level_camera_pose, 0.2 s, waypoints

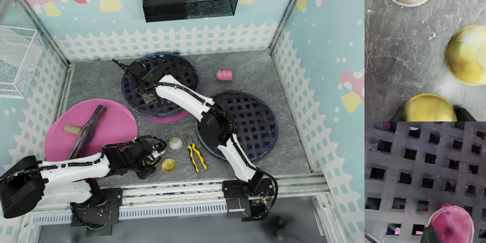R -130 750 529, -4 86 50, 87 -22 45, 1. L -155 885 252, 33 92 22, 56 0 -83, 55. Camera 899, -2 89 46, 100 2 0
R468688382496586550587478545001 L461721313533592522556500417055

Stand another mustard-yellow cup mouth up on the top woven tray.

R469687383501585552585472545000 L460704312530593520555500417045
